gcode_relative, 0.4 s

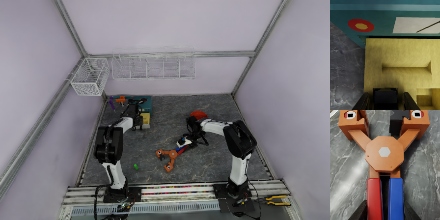R 244 -47 28, -35 61 -71, 87 50 0, 40. L 458 260 48, 54 0 -84, 1 -100 1, 43. Camera -106 77 873, 63 -2 -78, -3 -100 0

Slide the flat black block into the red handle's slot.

T1 G91 G1 X0.0 Y0.0 Z0.0 A0.0 B0.0 C0.0 S0.0
T2 G91 G1 X-0.9 Y-0.9 Z-0.2 A-0.3 B0.0 C-0.3 S43.1
